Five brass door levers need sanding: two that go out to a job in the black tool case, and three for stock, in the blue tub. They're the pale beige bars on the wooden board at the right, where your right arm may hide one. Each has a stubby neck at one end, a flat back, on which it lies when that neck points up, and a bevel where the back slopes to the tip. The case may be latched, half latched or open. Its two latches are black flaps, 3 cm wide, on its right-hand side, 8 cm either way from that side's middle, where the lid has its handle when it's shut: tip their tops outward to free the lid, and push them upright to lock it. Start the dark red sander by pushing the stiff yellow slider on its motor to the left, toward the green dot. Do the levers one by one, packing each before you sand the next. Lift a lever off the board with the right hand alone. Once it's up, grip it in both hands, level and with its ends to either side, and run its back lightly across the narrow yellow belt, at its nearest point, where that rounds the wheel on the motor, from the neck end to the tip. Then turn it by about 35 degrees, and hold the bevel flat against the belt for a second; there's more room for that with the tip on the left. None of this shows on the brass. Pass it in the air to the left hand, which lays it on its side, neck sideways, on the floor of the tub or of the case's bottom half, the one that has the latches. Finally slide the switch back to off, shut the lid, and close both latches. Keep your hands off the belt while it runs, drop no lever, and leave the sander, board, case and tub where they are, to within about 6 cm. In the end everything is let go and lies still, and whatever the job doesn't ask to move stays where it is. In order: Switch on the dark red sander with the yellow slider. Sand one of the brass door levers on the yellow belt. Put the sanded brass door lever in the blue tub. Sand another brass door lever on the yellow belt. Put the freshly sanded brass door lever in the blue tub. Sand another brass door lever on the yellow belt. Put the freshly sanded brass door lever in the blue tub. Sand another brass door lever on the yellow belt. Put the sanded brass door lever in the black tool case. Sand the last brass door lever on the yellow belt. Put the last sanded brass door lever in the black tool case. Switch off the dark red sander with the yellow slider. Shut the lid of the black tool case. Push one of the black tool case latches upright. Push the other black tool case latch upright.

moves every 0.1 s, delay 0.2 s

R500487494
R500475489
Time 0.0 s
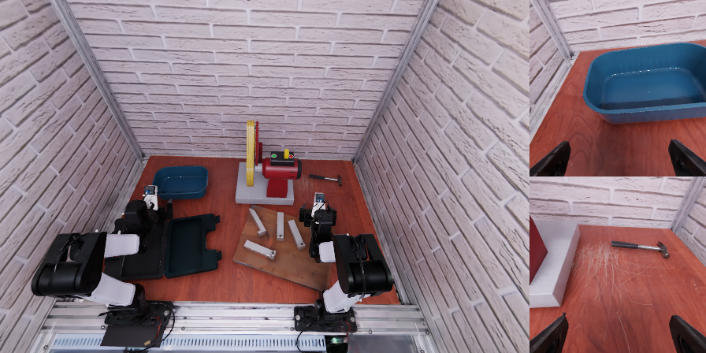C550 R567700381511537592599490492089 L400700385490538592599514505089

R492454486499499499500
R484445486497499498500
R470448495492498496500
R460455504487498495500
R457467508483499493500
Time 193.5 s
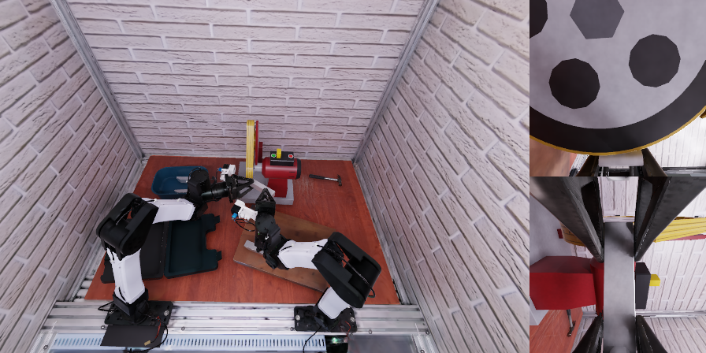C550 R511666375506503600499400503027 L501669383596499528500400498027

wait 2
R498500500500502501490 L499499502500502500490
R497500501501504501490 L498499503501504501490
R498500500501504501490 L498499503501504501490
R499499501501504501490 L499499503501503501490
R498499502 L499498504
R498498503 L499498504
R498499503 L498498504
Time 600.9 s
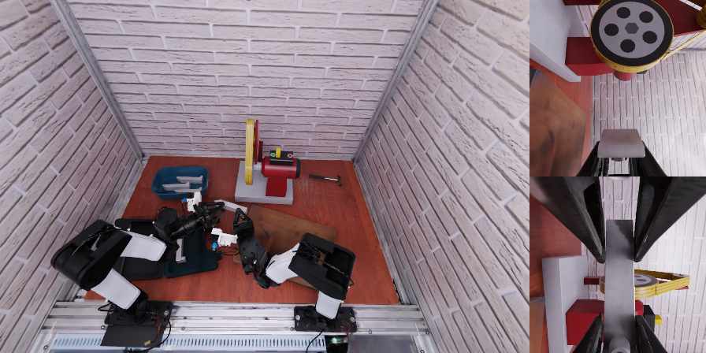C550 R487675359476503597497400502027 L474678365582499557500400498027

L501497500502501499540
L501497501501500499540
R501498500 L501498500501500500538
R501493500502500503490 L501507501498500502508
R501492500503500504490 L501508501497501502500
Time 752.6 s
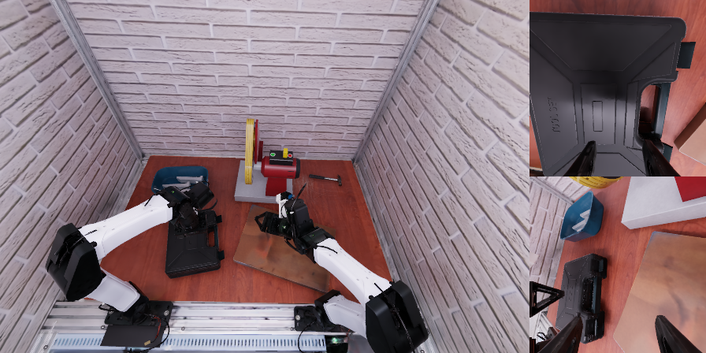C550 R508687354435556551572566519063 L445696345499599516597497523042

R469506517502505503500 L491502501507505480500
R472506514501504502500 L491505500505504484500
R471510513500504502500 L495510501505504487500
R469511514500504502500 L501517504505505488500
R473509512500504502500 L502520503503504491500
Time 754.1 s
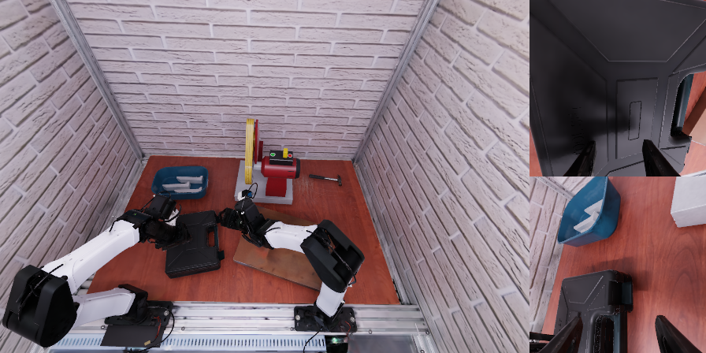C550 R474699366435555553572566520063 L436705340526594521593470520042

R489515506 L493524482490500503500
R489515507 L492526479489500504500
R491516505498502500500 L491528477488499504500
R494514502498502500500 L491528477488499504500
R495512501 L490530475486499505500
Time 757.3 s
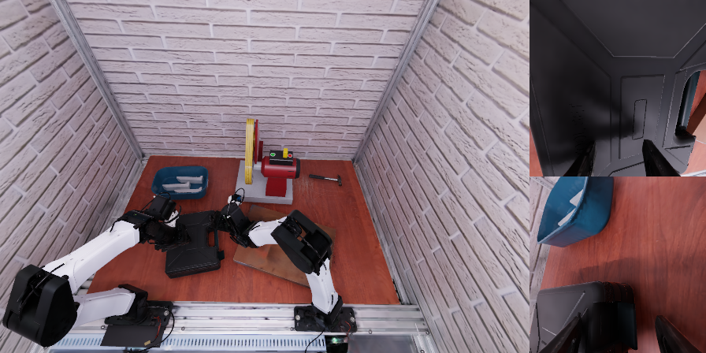C550 R463712370437556554573566516063 L436706340526594520593470520042

R512529490494500488490 L488534469483499507500
R512531487494499483486 L488534469483499507500
R513533485494498478491 L488534469483499507500
R512535482493497476486 L487534469483499507500
R512537478492496476489 L488534469483499506500
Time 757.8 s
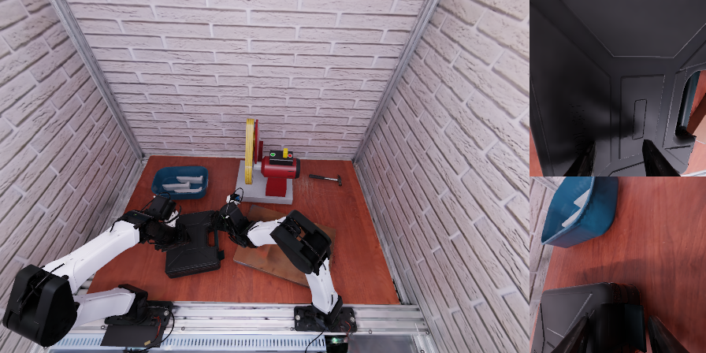C550 R462711371437556554573566517049 L436706340526594520593470520042

R512541475490495479480 L488534468483499506500
R513544473489494482486 L488534468483500506500
R513546472488494483491 L488534468483500506500
R515548472487494483500 L488534468483500506500
R514547472488494482487 L488534468483500506500
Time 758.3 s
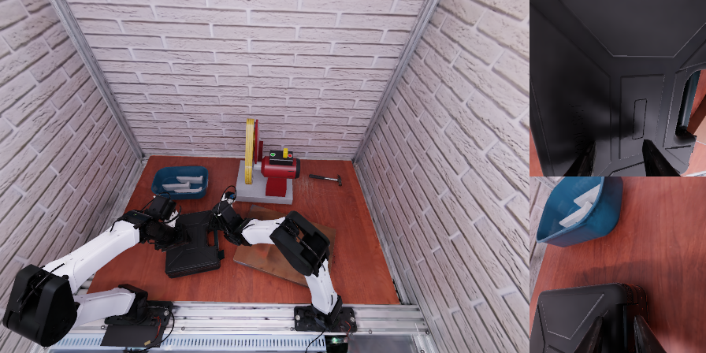C550 R459709371442559556578559519026 L435706340526594520593470520042

R512546472488494482488 L488534468483499506500
R512545472488494483488 L488534468483500506500
R512545472488494484490 L488534468483500506500
R511545472488493485490 L488534468483500506500
R511546472489493485490 L488534468483500506500
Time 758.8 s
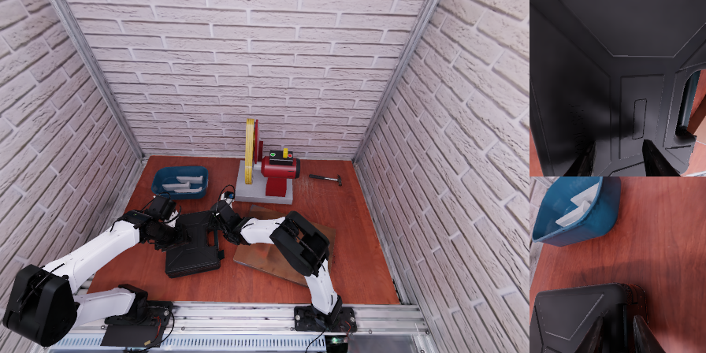C550 R460709370444561556580557518025 L435706340526594520593470520042

R511546472489493485490 L488534468483500506500
R511545472489493485490 L488534468483500506500
R511545472489493486490 L488534468483499506500
R511545472489493486490 L488534468483500506500
R511545472489493486490 L488534468483500506500
R511545472489493486490 L488534468483500506500
R511538477490494488514 L488534468483499506500
R510530481492495490500 L488534468483500506500
R508522485494496492500 L488534468483500506500
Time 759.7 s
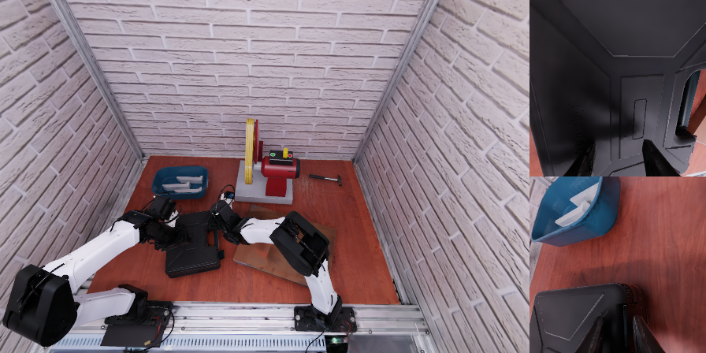C550 R460709370444562556580557517025 L435706340526594520593470520042

R505513489496496495491 L488534468483500506500
R504505494498497498490 L488534468483500506500
R504498498500498499494 L488534468483500506500
R512492501499499502535 L488534468483500506500
R519484503499499506535 L488534468483500506500
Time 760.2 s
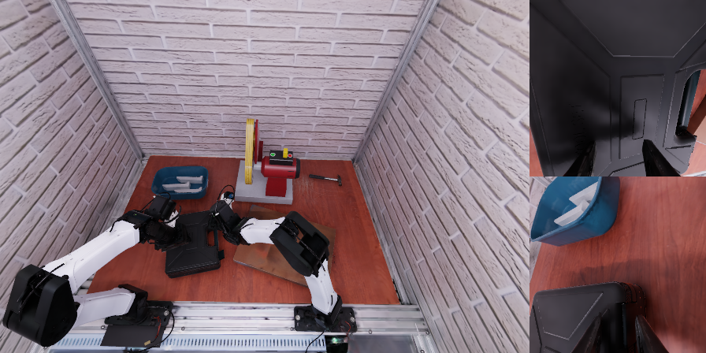C550 R460709370445562556581556517028 L435706340526594520593470520042

R528479492496496510519 L488534468483500506500
R533472483493495513500 L488534468483500506500
R522473484495495512500 L488534468483500506500
R511480473494493508500 L488534468483500506500
R505491463492491504500 L488534468483500506500
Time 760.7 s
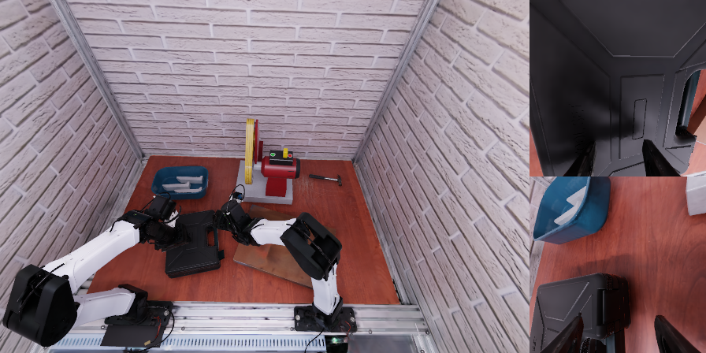C550 R468706368441561552577562516062 L435706340526594520593470520042

R509500452489489501500 L488534468483500506500
R509500446488488499500 L488534468483500506500
R510500445487488499500 L488534468483500506500
R511502447487489498500 L488534468483500506500
R511504460489492498500 L488534468483499506500
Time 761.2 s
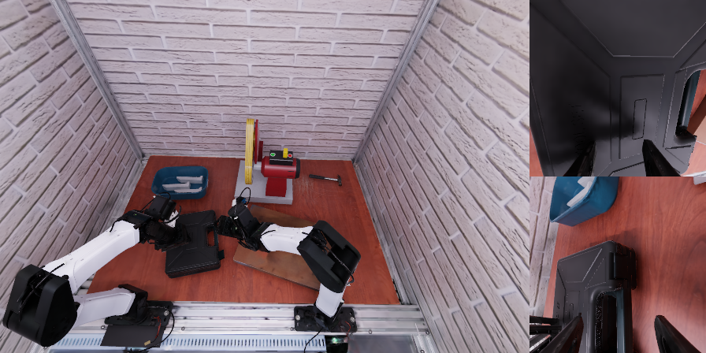C550 R470703356433562542573567517062 L435706340526594520593470520042

R511506464490493497500 L488534468483500506500
R511506467490494497500 L488534468483500506500
R511505466491493497500 L488534468483500506500
R510503468492494498500 L488534468483500506500
R510503472493495498500 L488534468483500506500
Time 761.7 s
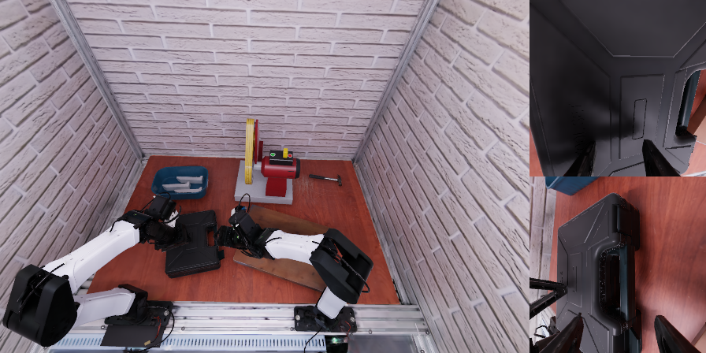C550 R471703344431566531572567517062 L435706340526594520593470520042

R510503477493496498500 L488534468483500506500
R507505481494496498500 L488534468483499506500
R505507483495497499500 L488534468483500506500
R503508483496497499500 L488534468483500506500
R502509484496497499500 L488534468483500506500
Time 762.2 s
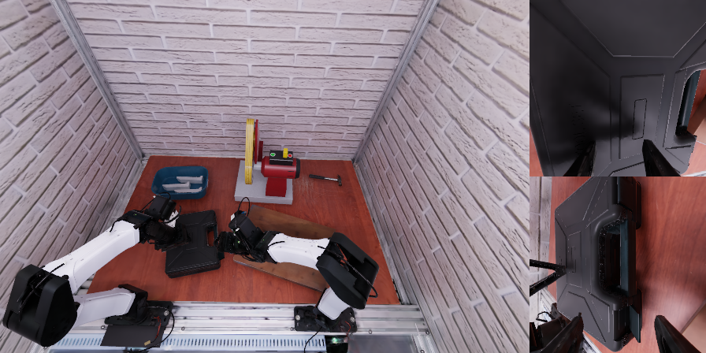C550 R472703337431568525572567517062 L435706340526594520593470520042

R501507487496497500500 L488534468483500506500
R502506490497498500500 L488534468483500506500
R503506492497498499500 L488534468483499506500
R504507492497498499500 L488534468483500506500
R505507492497498499500 L488534468483500506500
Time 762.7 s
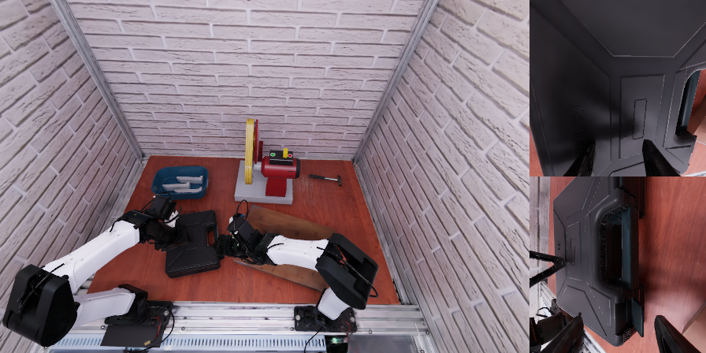C550 R471704335431568523572568517062 L435706340526594520593470520042

R505507492497498499500 L488534468483500506500
R505507492497498499500 L488534468483500506500
R504505493497499499500 L488534468483500506500
R502502496 L488534468483499506500
R501500498 L488534468483499506500
R501500498 L488534468483500506500
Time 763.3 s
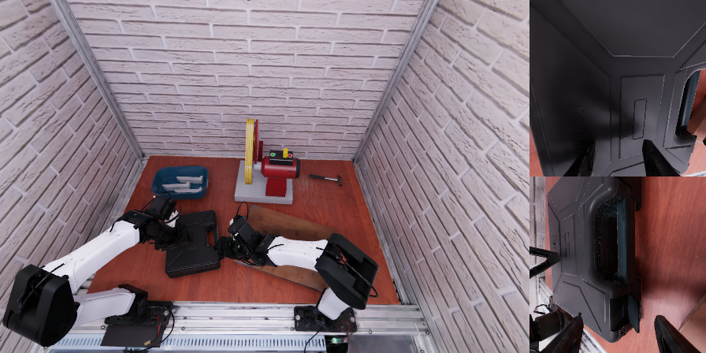C550 R472706333431569520572567516062 L435706340526594520593470520042

R502500499 L488534468483500506500
R502500499 L488534468483499506500
L488534468483500506500
L488534468483500506500
L488534468483500506500
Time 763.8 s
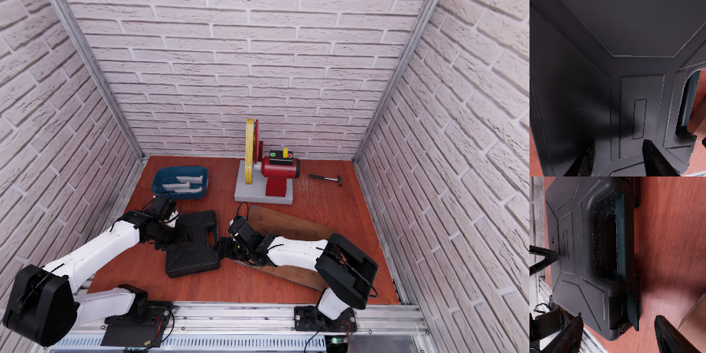C550 R472706333431570519572567515062 L435706340526594520593470520042

R500498501 L488534468483500506500
R500498501 L488534468483499506500
R500498501 L488534468483500506500
L488534468483499506500
L488534468483500506500
L488534468483500506500
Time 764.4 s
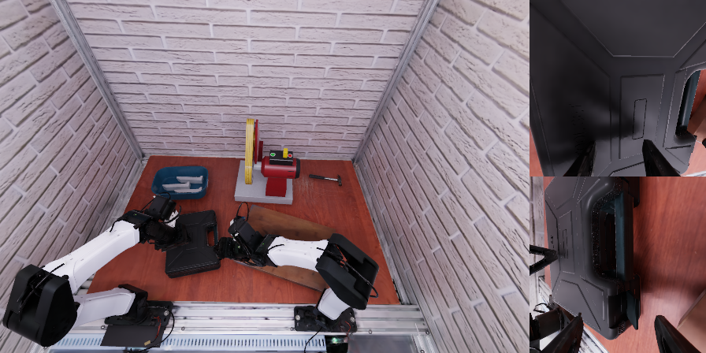C550 R473706332431570519572567515062 L435706340526594520593470520042

L488534468483500506500
R496507500 L488534468483499506500
R492515499 L488534468483499506500
R492520499 L488534468483500506500
R493524499500500498500 L488534468483500506500
R498522499500500497500 L488534468483500506500
R500518500500501497500 L488534468483499506500
R502517500500501497500 L488534468483499506500
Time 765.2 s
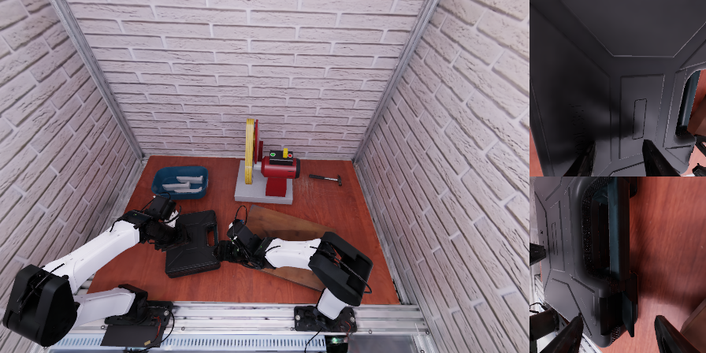C550 R471710331431570518573567515062 L435706340526594520593470520042

R504520500499501496500 L488534468483500506500
R505519500499501493492 L488534468483499506500
R507520499499501490492 L488534468483499506500
R507519497499501485485 L488534468483500506500
R508520496499500481490 L488534468483500506500
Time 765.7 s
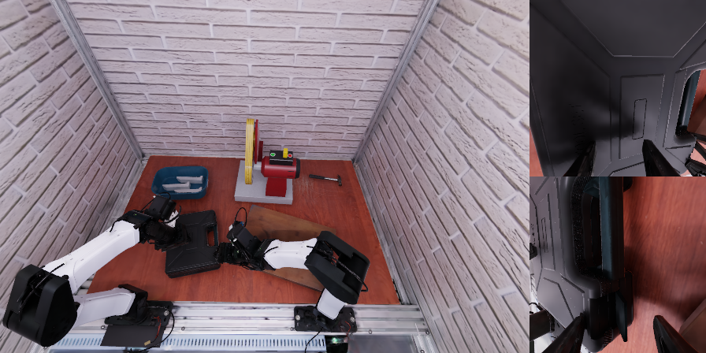C550 R471712330431571517573567515058 L435706340526594520593470520042

R508521494499500479485 L488534468483499506500
R508522493499499480490 L488534468483499506500
R507524491498498483482 L488534468483499506500
R506526489497498486487 L488534468483500506500
R508527490497498487492 L488534468483500506500
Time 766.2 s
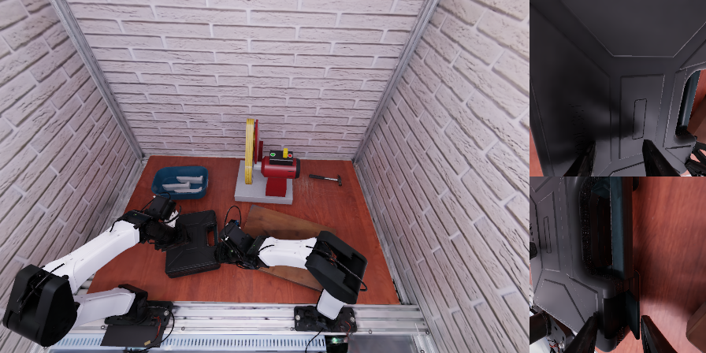C550 R470710330438576518578560516035 L435706340526594520593470520042

R509528490497498487487 L488534468483500506500
R507526490496498486488 L488534468483500506500
R508527490496498487492 L488534468483499506500
R508528490496498487494 L488534468483499506500
R508528490496498489494 L488534468483500506500
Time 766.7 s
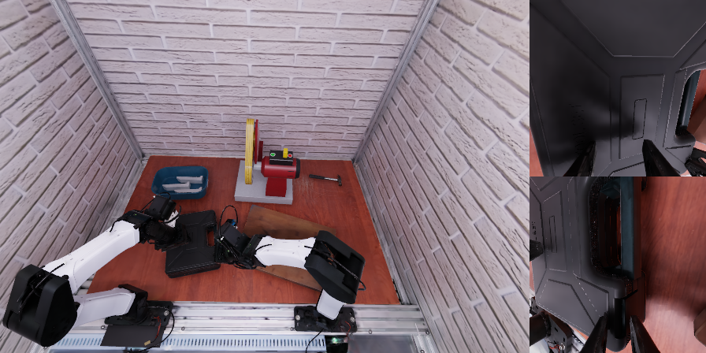C550 R468709330440578519580558517019 L435706340526594520593470520042

R509528490496498489495 L488534468483500506500
R508528490496498489505 L488534468483499506500
R508528490496498489500 L488534468483499506500
R509528490496498489500 L488534468483499506500
R508528490496498490500 L488534468483499506500
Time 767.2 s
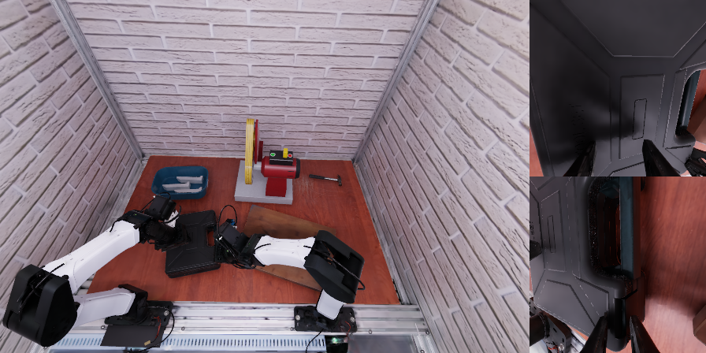C550 R468709330441578519581557517019 L435706340526594520593470520042

R508528490496498490500 L488534468483500506500
R508528490496498490500 L488534468483499506500
R506521494498499492514 L488534468483499506500
R504514498499499495500 L488534468483499506500
R501506502501500498500 L488534468483500506500
R497496507503500502491 L489534468483499506500
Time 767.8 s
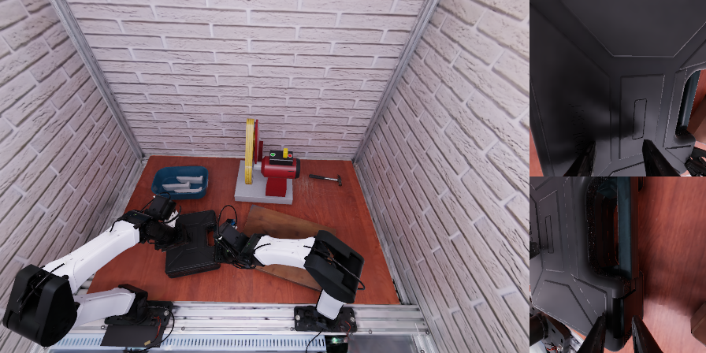C550 R469709330442579519582555516027 L435706340526594520593470520042

R505488509502500507531 L491525475487500505500
R514480510501500511535 L494517481490500503500
R527475512500500512522 L498506490494500501500
R530471515501499512500 L501497498497500500500
R527475512501498511500 L503490503500501499500
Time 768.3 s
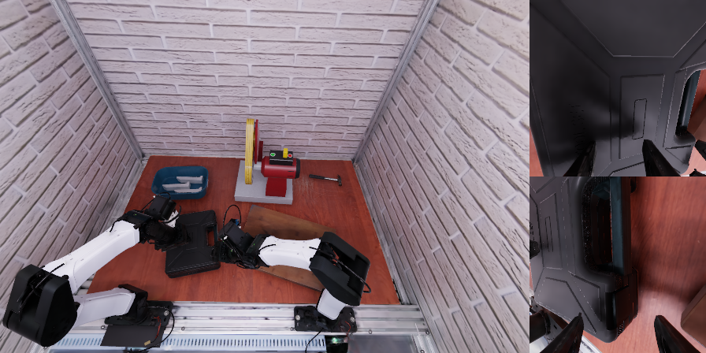C550 R472707330439577519579559515062 L435706340526595520593470520042

R528480509501496507500 L504477512504501497533
R531484508501495503500 L505467519508501496533
R532486508501495500500 L504464520509501495517
R523493503500495499500 L503475513507501496500
R520497499499495498500 L499481507503501497500
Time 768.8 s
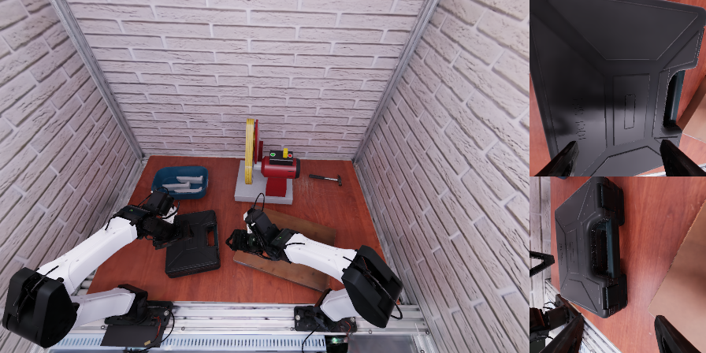C550 R484698336431569522572568513062 L435700341526594521594470520074

R518499499499495498500 L497484503
R519497500499496498500 L496481504
R518496502500497499500 L497482504
R514496501500497499500 L498487502
R509497500500496499500 L500492502
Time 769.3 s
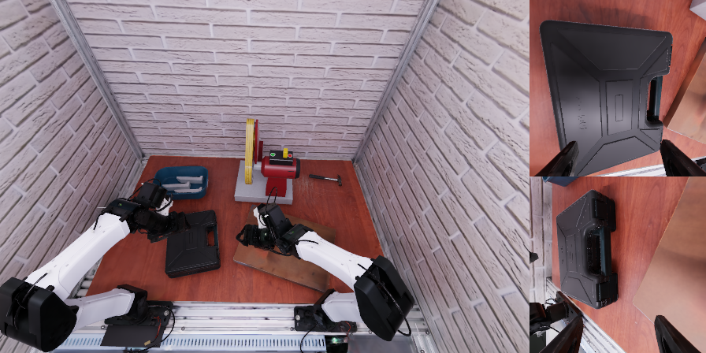C550 R494694339431569521572568514062 L434690344528593526593467518074

R507498500500497499500 L500492503
R507496501500497500500 L500491505
R507494503 L500490506
R508493504 L500490506
R506493503 L501491505
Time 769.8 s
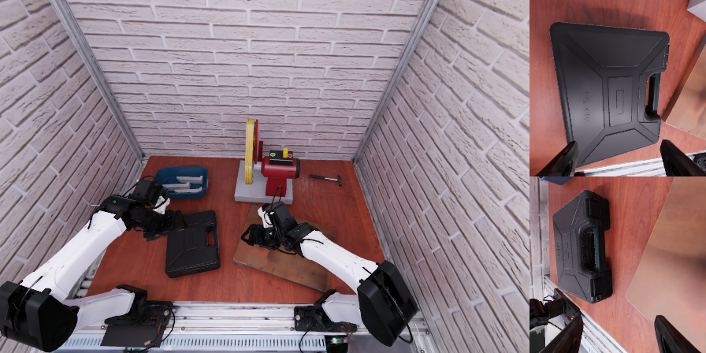C550 R497694338431570520573567514062 L433687343527593524593468518074

R503493503501497500500 L501494506
R500493502501497501500 L502496506
R499493503502498501500 L502498506
R498492504502498501500 L503498507
R498492505502498501500 L503498507
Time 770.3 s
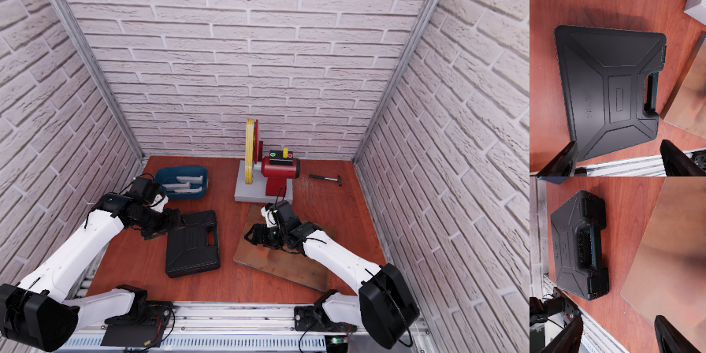C550 R500694338431570519573567514062 L432684342527593524593468518074

R498492505 L503498508502500498500
R498493504 L503498508
R499497502 L503499507
L502500505
L501501503
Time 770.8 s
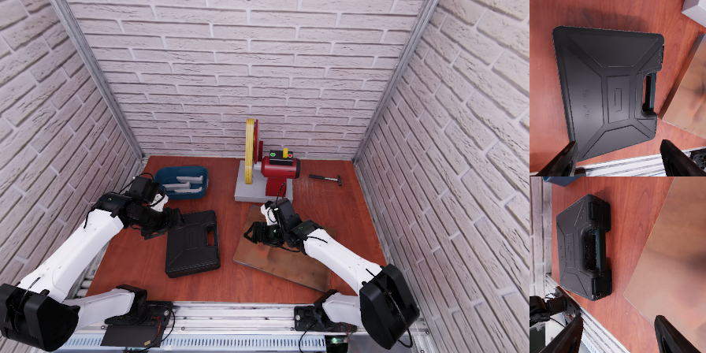C550 R500692340430569519572568516062 L432683343528593525593467518074

hold
hold
hold
hold
hold
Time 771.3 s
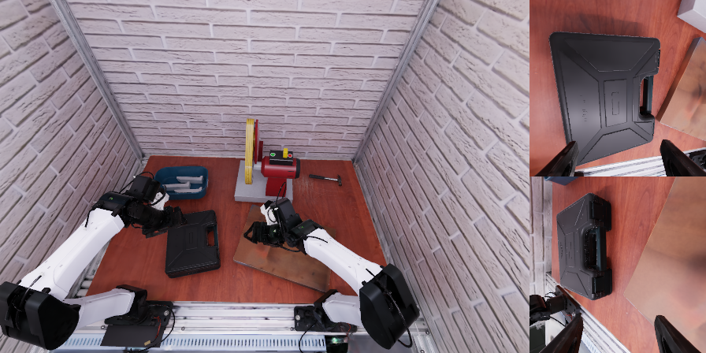C550 R500692339430569519572568516062 L433683344529592526592466517074

hold
hold
hold
hold
hold
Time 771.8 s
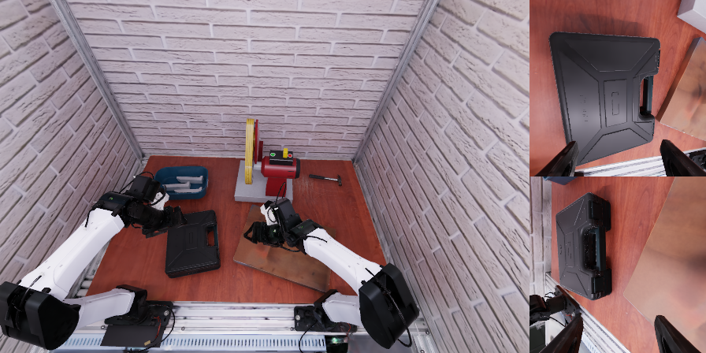C550 R500692340430569519572568516062 L433683344529592526592466517074

hold
hold
hold
hold
hold
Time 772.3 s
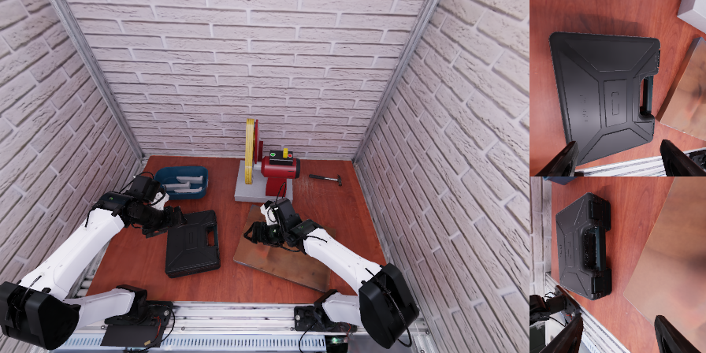C550 R500692340430569519572568516062 L433683344529592526592466517074

hold
hold
hold
hold
hold
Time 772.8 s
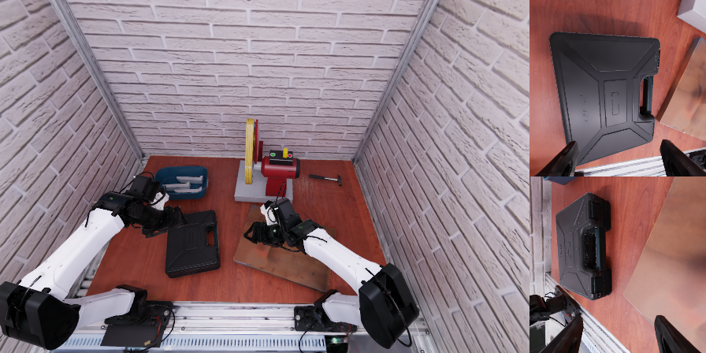C550 R500692340430569518572568516062 L433683344529592526592466517074

done
